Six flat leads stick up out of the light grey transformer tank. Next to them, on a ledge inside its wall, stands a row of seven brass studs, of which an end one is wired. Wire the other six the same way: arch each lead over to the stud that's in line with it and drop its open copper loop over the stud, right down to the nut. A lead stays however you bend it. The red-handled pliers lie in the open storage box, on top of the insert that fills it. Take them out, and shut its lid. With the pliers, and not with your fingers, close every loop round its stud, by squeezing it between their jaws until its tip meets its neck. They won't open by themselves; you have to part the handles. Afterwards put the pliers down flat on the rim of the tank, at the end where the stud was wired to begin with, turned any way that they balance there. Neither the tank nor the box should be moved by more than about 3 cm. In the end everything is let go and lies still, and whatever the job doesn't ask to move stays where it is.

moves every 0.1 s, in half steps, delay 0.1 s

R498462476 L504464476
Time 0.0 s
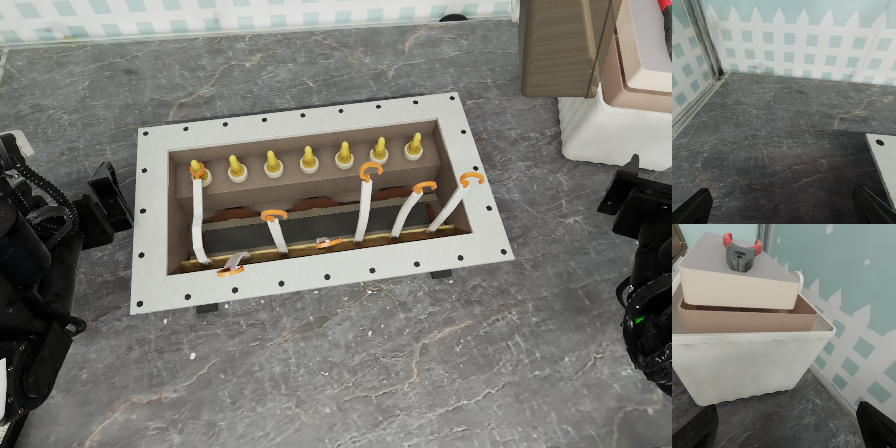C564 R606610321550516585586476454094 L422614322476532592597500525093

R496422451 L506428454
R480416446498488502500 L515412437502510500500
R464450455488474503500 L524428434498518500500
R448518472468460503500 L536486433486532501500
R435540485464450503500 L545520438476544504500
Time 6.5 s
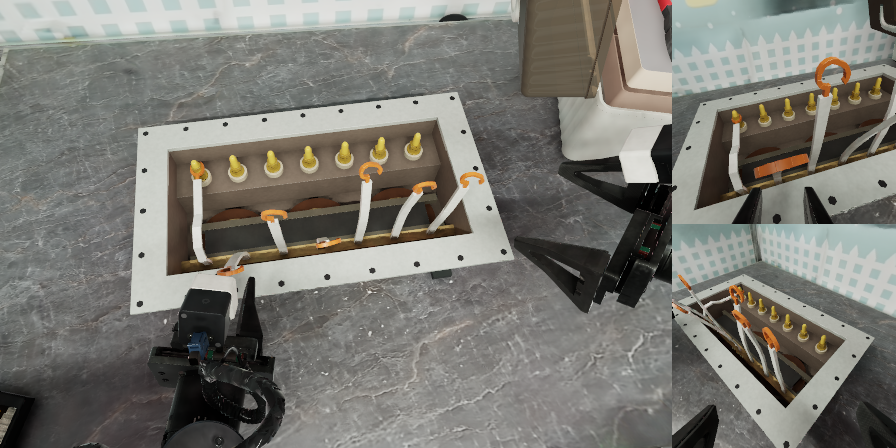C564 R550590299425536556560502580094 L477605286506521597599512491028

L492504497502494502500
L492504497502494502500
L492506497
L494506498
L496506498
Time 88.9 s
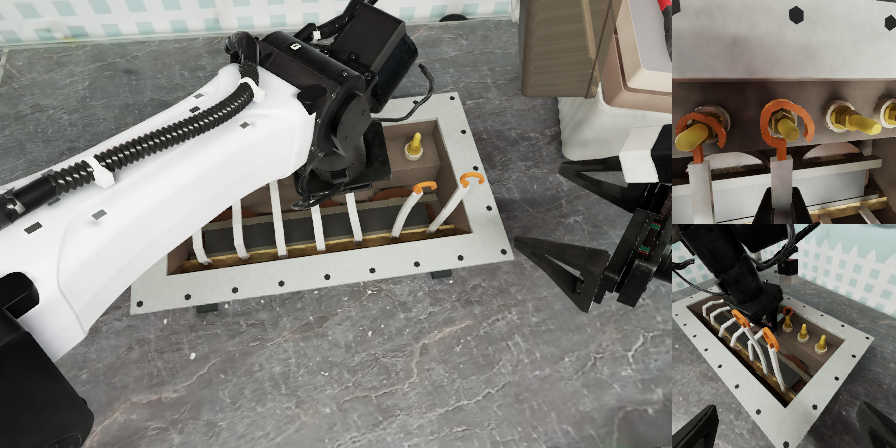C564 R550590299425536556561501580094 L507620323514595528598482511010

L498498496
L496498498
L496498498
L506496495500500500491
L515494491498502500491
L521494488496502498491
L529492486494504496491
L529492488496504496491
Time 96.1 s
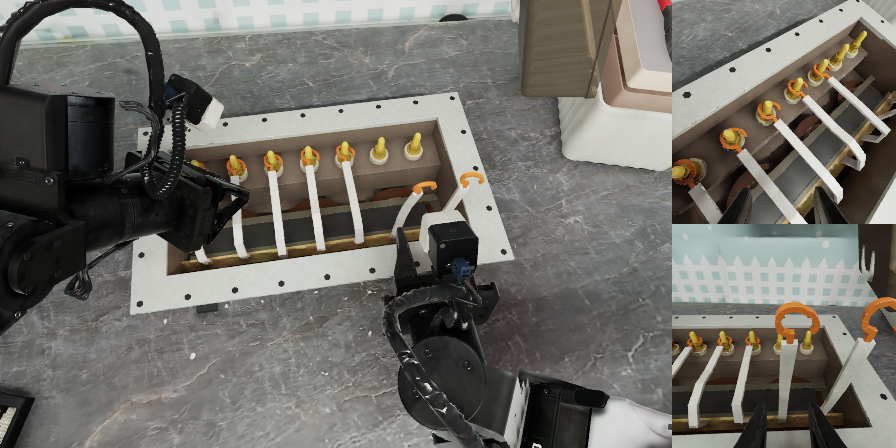C564 R524605301491519598599496509029 L471608314554565553579484440041

R488486547505500508500 L469444509566550479500
R488488547503498506500 L467446507566550479500
R489490533 L486454505553540486500
R491488517 L502466500539528493500
R491488507 L512470497528518498500
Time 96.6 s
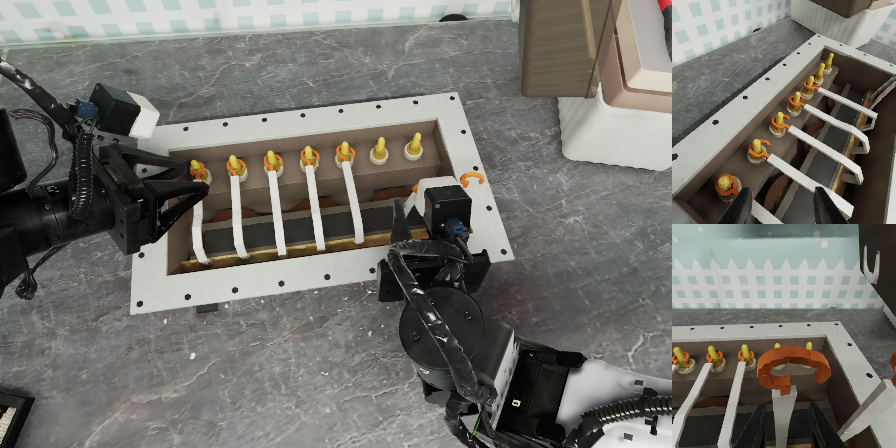C564 R523605308491519598600498510029 L464604315572545553563491423041

R496490506 L508476499522512500500
R498490506 L504482500518508502500
R498490506 L502484500518504502500
R499492506 L502488500514502503500
R499494506 L500490500510502503500
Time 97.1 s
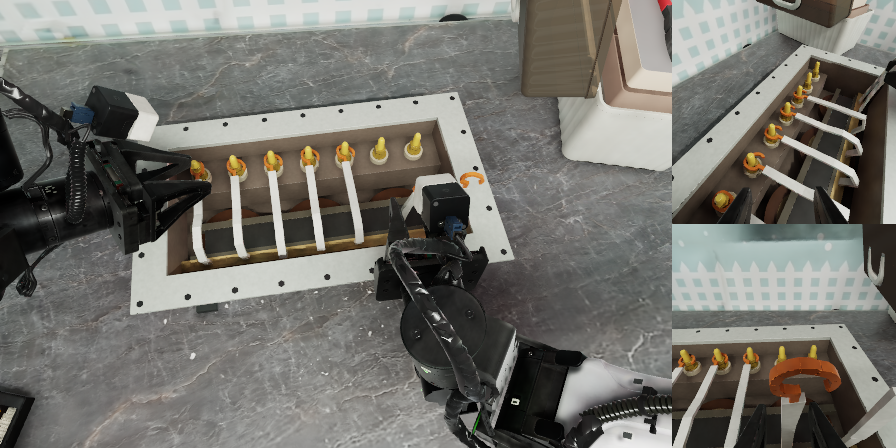C564 R522604308490518598599500511029 L465603315575541552559496419041

R502498504 L498486504508500501500
L498486504
L500488502
L500494500
hold
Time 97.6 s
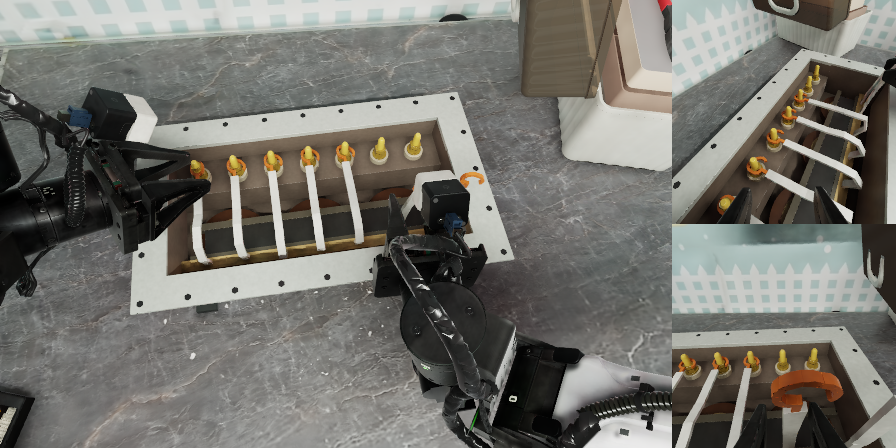C564 R522603309490518598599500510029 L465601315575539554558500419041

hold
hold
R502500500500502500472
R502500500500502500472
R502500500500502500489
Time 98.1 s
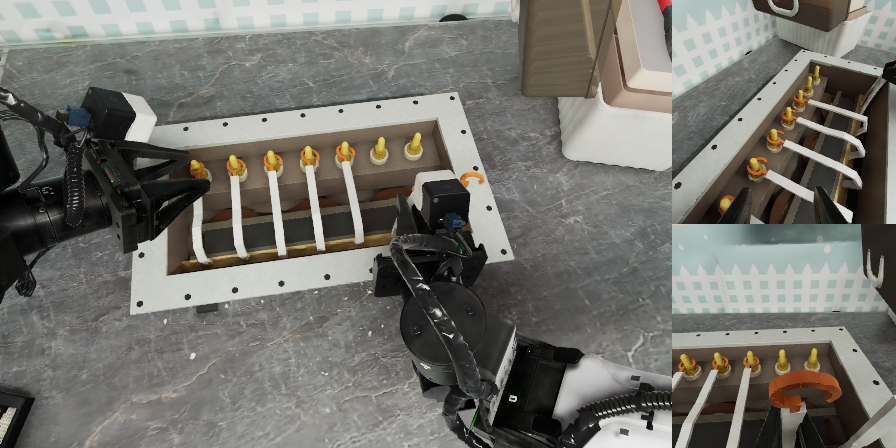C564 R522603309490518598599500510009 L465601315575539554558500419041

R502500498500502500492
R502500498500502500492
R502500498500502500492
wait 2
R503498506490502499492
R503494512478504498492
R503500514468504497492
R503504514460504497492
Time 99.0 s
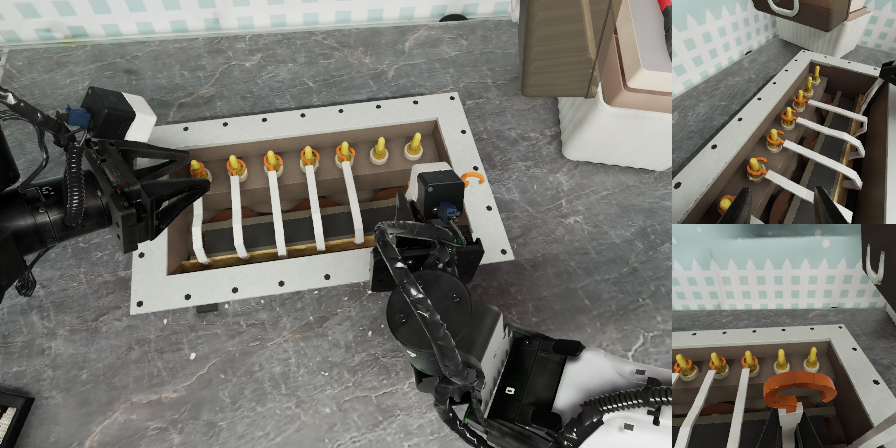C564 R521603311493525597600498508009 L465601315575539554558500419041

R505510510458504494492
R505514506454504494492
R506518502454504494492
R508520503452504494492
R506514502468504497492
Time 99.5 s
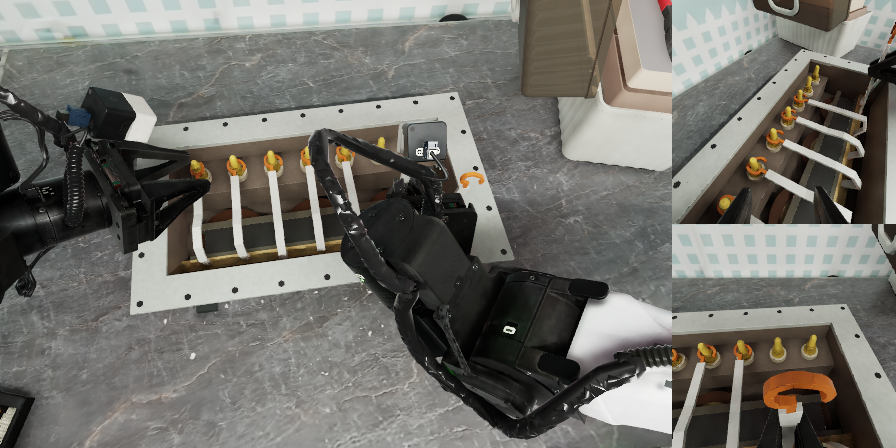C564 R521604314499549587600495504009 L465601315575539554558500419041

R506506501482504500492
R506504497492502501492
R504504498
R504504498496500502515
R504504498496500502515
